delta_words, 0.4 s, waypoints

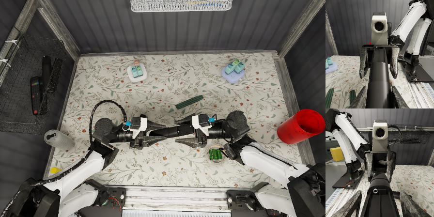R 14 631 209, -100 -3 -2, -2 0 100, 57. L -42 629 206, 100 -2 2, 2 0 -100, 33. Camera 868, -6 90 43, 100 6 0

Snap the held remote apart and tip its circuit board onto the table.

R right 0 tipaway 0 close 42 L down 1 away 1 tipaway 0 close 33
